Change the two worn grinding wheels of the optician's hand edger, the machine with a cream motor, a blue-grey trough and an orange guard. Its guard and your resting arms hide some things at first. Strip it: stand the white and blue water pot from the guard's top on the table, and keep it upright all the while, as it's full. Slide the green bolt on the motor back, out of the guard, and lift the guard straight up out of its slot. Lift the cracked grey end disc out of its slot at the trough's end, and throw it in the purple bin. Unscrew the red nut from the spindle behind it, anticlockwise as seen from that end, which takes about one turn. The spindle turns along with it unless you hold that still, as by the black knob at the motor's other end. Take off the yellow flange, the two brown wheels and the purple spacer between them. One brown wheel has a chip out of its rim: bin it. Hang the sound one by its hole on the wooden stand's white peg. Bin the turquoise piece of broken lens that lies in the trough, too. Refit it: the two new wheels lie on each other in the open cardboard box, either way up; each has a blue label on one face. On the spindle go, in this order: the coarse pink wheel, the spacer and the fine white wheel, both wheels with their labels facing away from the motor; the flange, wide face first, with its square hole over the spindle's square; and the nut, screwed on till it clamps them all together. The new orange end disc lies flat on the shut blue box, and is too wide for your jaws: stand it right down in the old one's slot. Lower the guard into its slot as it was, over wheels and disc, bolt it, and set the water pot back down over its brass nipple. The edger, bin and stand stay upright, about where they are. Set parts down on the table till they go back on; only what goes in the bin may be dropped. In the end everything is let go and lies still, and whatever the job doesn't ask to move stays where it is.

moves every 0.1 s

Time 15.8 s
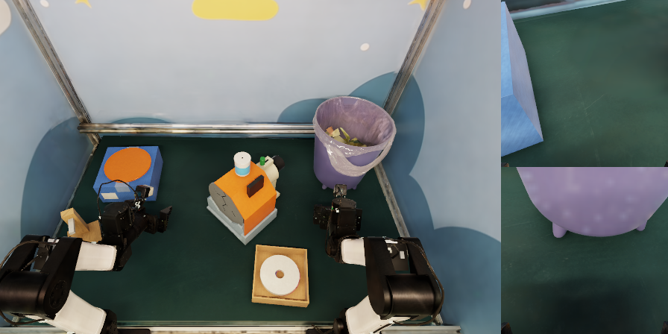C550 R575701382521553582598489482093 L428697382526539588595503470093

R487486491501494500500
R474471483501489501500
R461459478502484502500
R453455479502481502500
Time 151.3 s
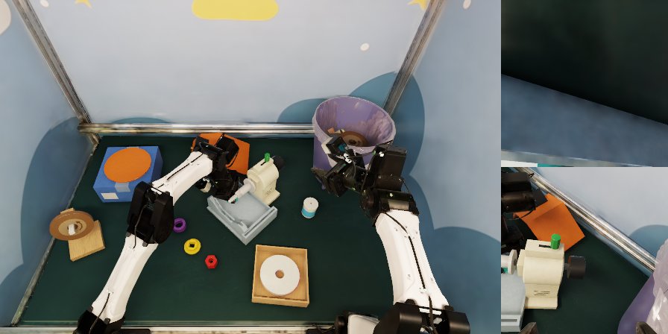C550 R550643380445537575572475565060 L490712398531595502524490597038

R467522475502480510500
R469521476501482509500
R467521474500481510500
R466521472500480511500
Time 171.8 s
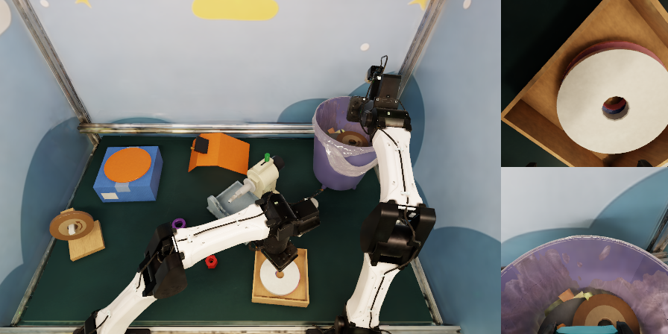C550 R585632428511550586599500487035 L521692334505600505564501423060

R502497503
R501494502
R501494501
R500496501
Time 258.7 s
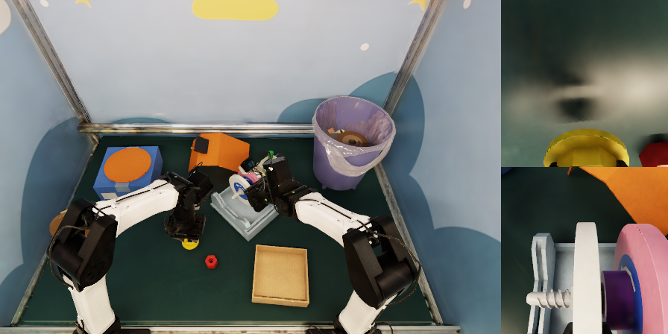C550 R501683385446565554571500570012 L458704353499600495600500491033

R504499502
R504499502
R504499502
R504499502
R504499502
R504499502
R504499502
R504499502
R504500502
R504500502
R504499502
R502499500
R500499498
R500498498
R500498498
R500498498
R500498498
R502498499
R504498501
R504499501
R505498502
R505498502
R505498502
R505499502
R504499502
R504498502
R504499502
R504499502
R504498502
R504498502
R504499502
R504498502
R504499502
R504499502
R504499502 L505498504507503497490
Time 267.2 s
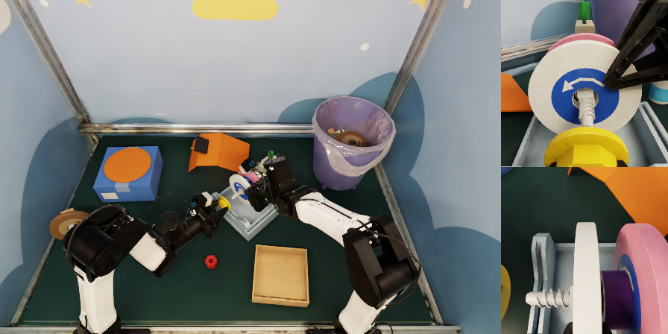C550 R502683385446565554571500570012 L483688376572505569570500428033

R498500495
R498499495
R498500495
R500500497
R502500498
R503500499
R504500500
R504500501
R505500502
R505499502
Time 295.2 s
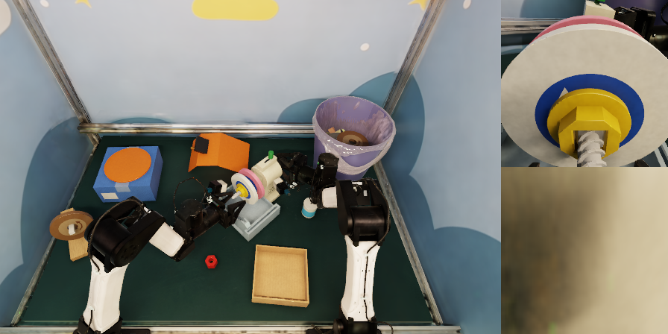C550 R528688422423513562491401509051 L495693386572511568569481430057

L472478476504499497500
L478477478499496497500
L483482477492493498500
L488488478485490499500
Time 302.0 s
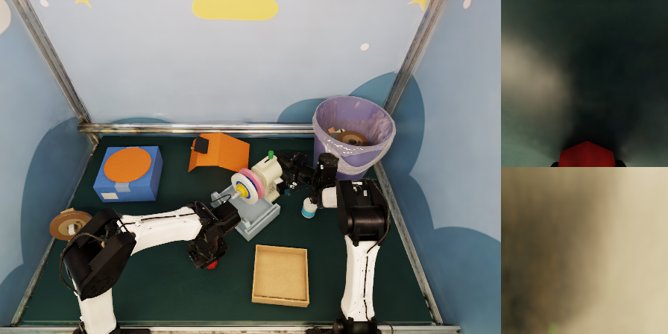C550 R528688422423513562491401509051 L474714340499600499582501557031

L500475501
L501468505504502497490
L504464510509502493490
L505468516515503489490
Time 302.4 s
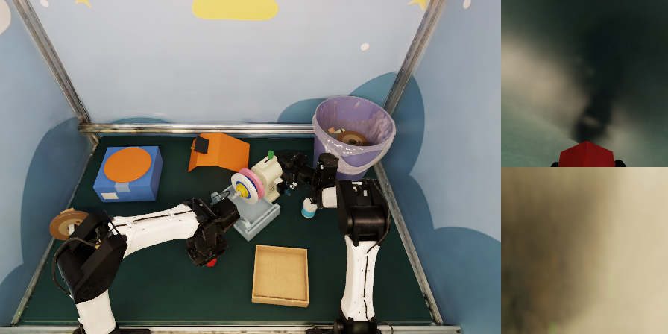C550 R528688422423513562491401509051 L474709340500600500583500556031

L506475520518504487490
L506483524521504486490
L508486528523504484490
L512483532525505482490
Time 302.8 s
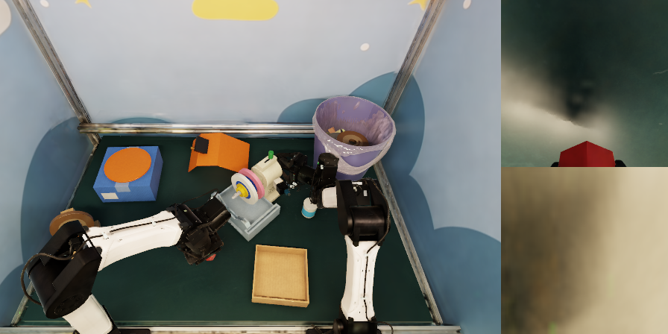C550 R528688422423513562491401509051 L473705343512598516584481550031

L514480535526505481490
L517477537527505480490
L518476538528505480490
L518474537528505479490
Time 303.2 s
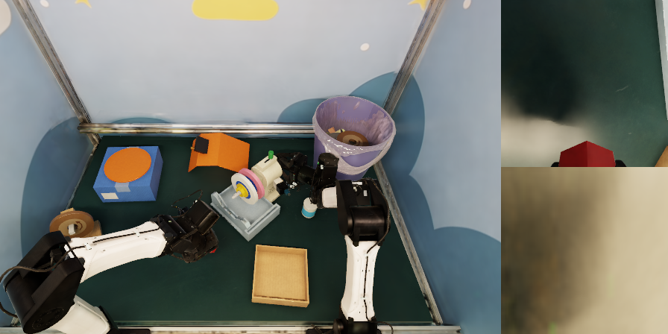C550 R528688422423513562491401509051 L474704349527591533582461541031

L518471538529505479490
L519468538530505478490
L520466537530506477490
L521464536530507477490
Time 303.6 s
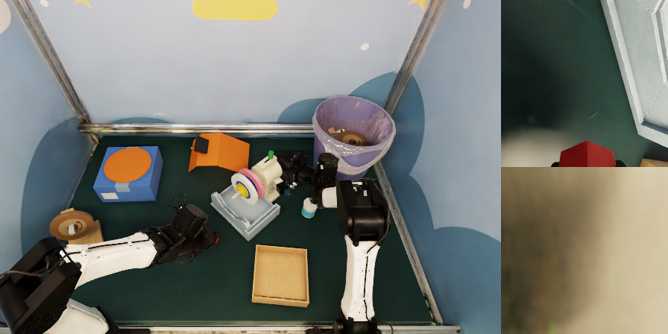C550 R528688422423513562491401509051 L474704355538580547578445530031

L522460536531507476490
L522457536532507476490
L522458535532507476490
L520460533531508477490
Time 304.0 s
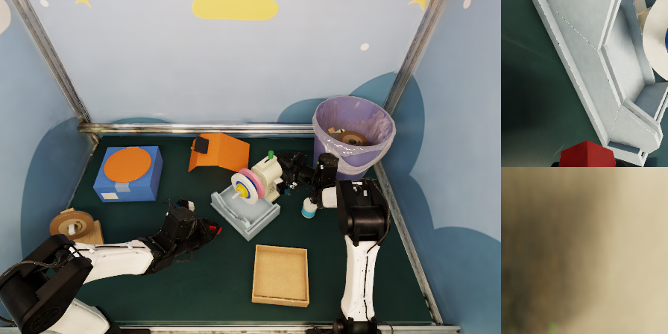C550 R528688422423513562491401509051 L477701363553559561568427512031

L519460531531508477490
L518456530532508477490
L517452528533508476490
L517450526534508476490
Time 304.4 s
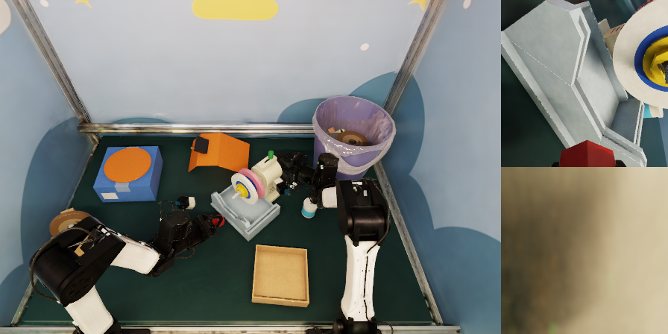C550 R528688422423513562491401509051 L479701370563539568556417495031

L515449524534508477490
L513451517529507481490
L514450513524506485490
L516450511520505488490
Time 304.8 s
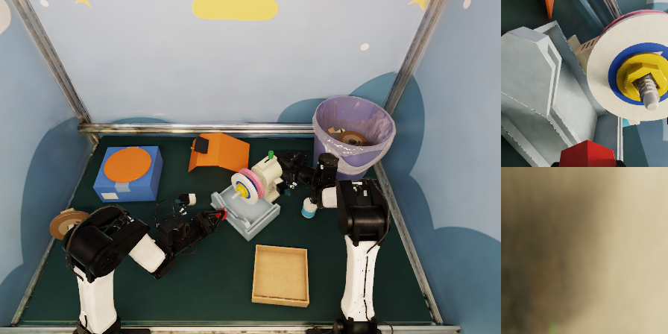C550 R528688422423513562491401509051 L481698375569521570546413481031

L516457511517504491490
L514468509513503493490
L513475508510503495490
L512477508509503495490
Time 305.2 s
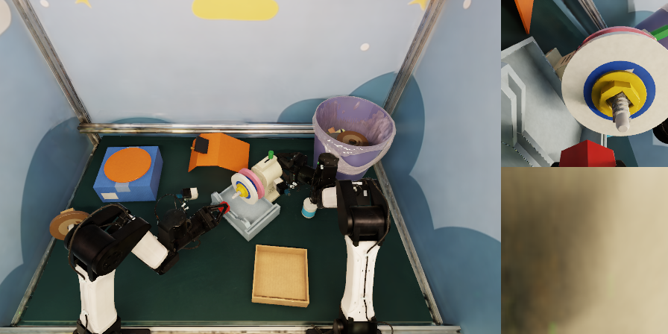C550 R528688422423513562491401509051 L484693378569515570543413476031

L511477508509502495490
L510481505508502496490
L508483503507503496490
L508482502507503496490
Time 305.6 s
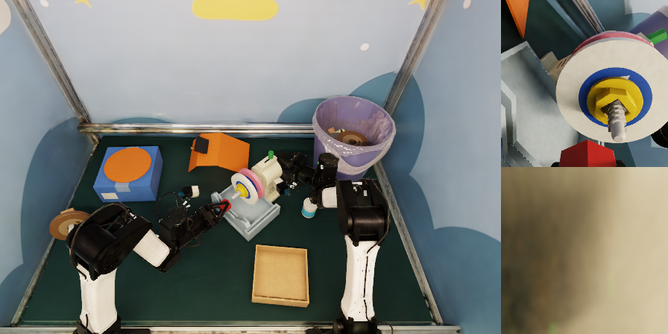C550 R528688422423513562491401509051 L484693379570514571542413475031

L507482502507503496490
L507481502507502496490
L507482501507502496490
L506483501507502496490
L505486500506502497490
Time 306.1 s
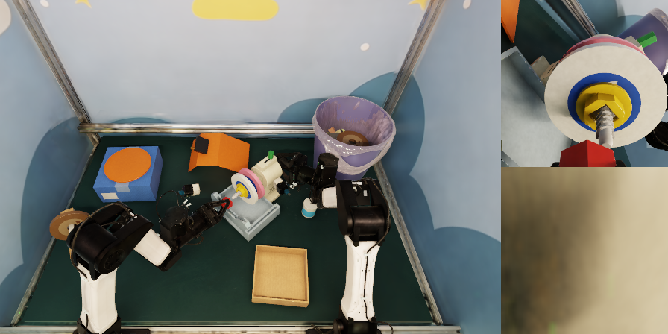C550 R528688422423513562491401509051 L485691380570510570541413472031

L503490499504502498490
L502494499
L501497499
hold
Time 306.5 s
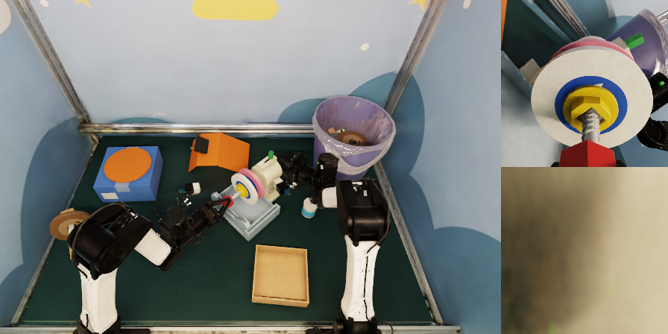C550 R528688422423513562491401509051 L486688379572507569539413469031

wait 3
L502501502
L504501504
L506501506
L506504506
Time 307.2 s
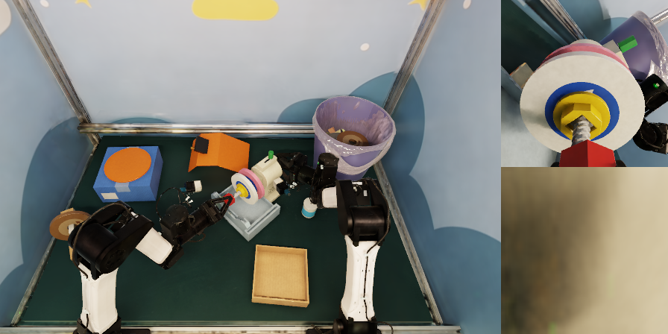C550 R528688422423513562491401509051 L488686380572504569537413467032

L506507506497499500490
L506509506495499500490
L507509507489498494490
L508509507484499489490
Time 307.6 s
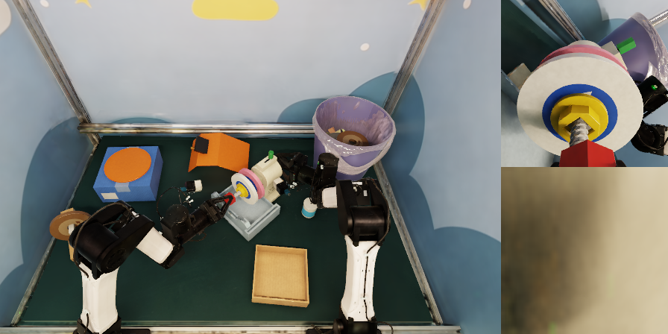C550 R528688422423513562491401509051 L488686381572504569536413467032

L509509508479499484490
L510509508476499482490
L510508508475499481490
L510508508474499480490
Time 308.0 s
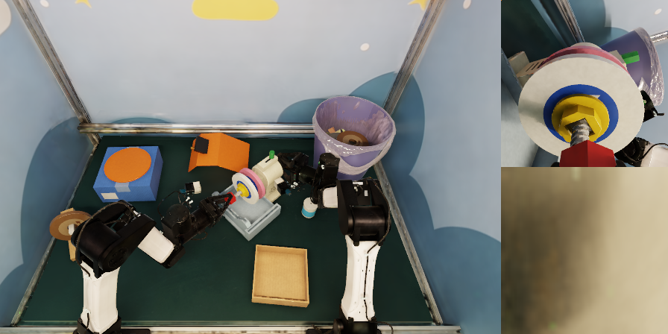C550 R529688422423513563491401509051 L488686381572504570519403485032

R498500499 L511507509474499480490
R497501499 L511507509474499480490
R496501499 L512506509475499480490
R496501499 L512506509475499480490
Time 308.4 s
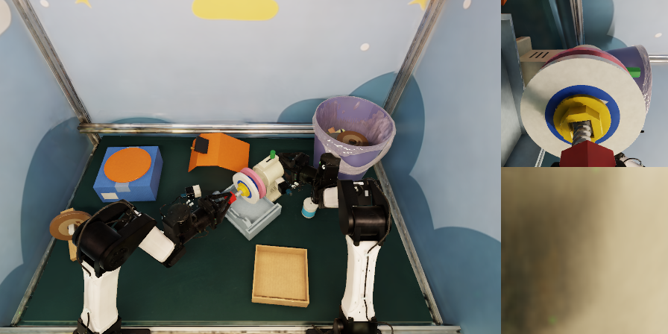C550 R530688422423513563491401509051 L488687382571504570501400506032

R495500499 L513505509475499479490
R495501499 L514505509475499479490
R494501498 L513504509481499485490
R494501498 L512502508487500490490
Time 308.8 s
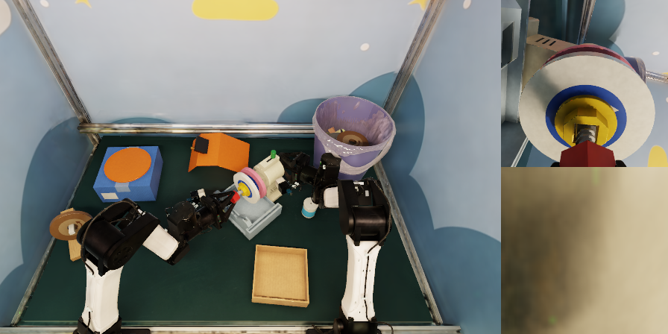C550 R530688422424513563491401509051 L491688383572505569486404523032

R493500498 L503502505492499494490
R493501498 L503502504494499497490
R494501498 L503502505495499498490
R494501498 L503502505496499498490
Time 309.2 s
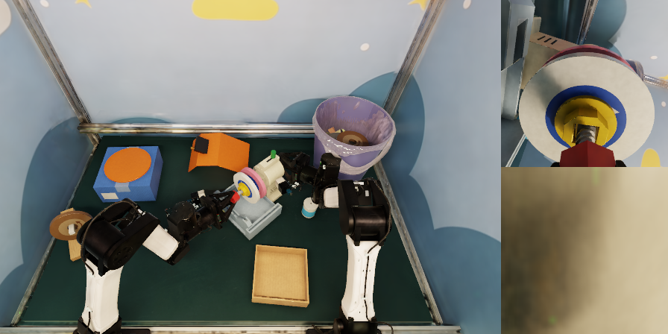C550 R530688422424513563491401509051 L491688383572506569482405527032

R494501498 L503502505496499499490
R494500498 L503502505496499499490
R494500498 L503502505496499499490
R494501498 L503502505496499499490
R494500498 L503502505496499499490
R494501498 L503502505497499499490
R494501498 L503502505497499499490
R494501498 L503503505500499503490
R494501498 L503503504504500506490
R494500498 L504504504507500510490
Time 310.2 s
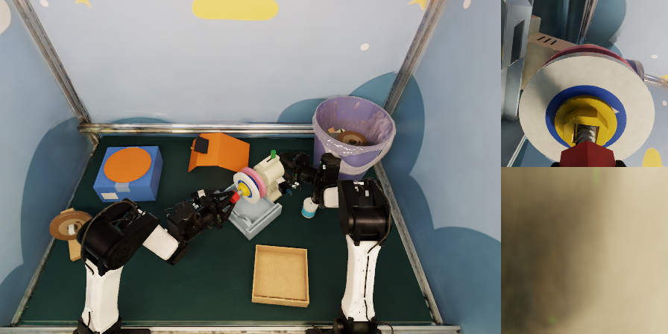C550 R530688422424513563491401509051 L491688383572506569483405526032

R494501498 L504504504509500512490
R494500498 L504505504510500513490
R494501498 L504506504511500513490
R494501498 L504506504511500513490
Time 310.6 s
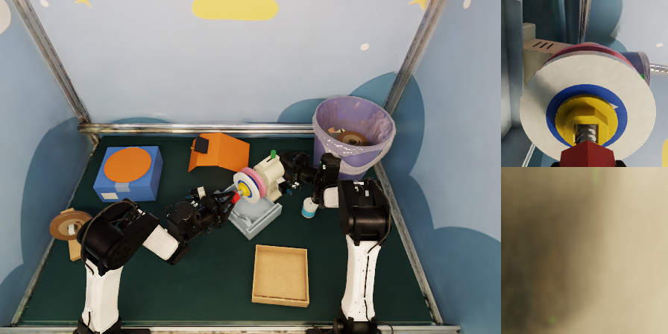C550 R530688422424513563491401509051 L491688383573505569494401514032

R494501498 L504507504512500514490
R494501498 L504507504512500514490
R494501498 L504507504512500514490
R494500498 L504506504512500514490
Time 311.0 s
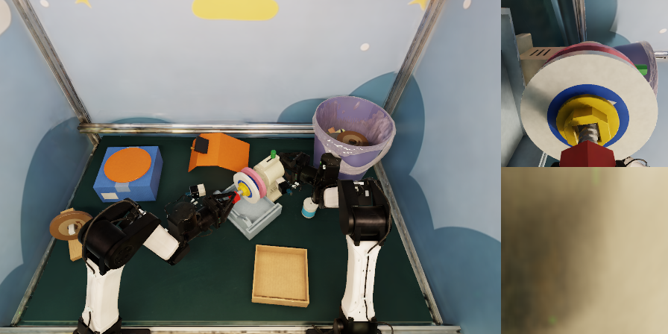C550 R530688422424513563491401509051 L491688383572505569506400501032

R494501498 L504505504512500514490
R494500498 L504504503511500514490
R494501498 L504503503511500514490
R494500498 L504503503511500514490
